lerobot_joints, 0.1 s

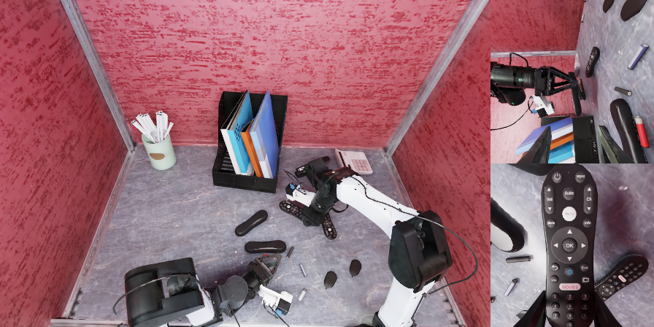R joints 23 106 83 -60 -5 -29, 337 -150 101, 8 11 -99, 79 -61 0, 45. L joints -70 99 14 77 -21 87, 185 -21 118, 65 -75 -13, -8 10 -99, 50. Camera -111 81 910, 65 -1 -76, -1 -100 1
{"right_j1.pos": 23.0, "right_j2.pos": 105.7, "right_j3.pos": 82.7, "right_j4.pos": -59.8, "right_j5.pos": -4.7, "right_j6.pos": -29.0, "right_grip.pos": 46, "left_j1.pos": -69.7, "left_j2.pos": 99.1, "left_j3.pos": 13.8, "left_j4.pos": 77.3, "left_j5.pos": -20.8, "left_j6.pos": 86.8, "left_grip.pos": 52}

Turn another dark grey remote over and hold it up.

{"right_j1.pos": 21.6, "right_j2.pos": 107.5, "right_j3.pos": 87.0, "right_j4.pos": -66.9, "right_j5.pos": -10.1, "right_j6.pos": -51.7, "right_grip.pos": 0, "left_j1.pos": -69.7, "left_j2.pos": 99.1, "left_j3.pos": 13.8, "left_j4.pos": 77.3, "left_j5.pos": -20.8, "left_j6.pos": 86.8, "left_grip.pos": 51}
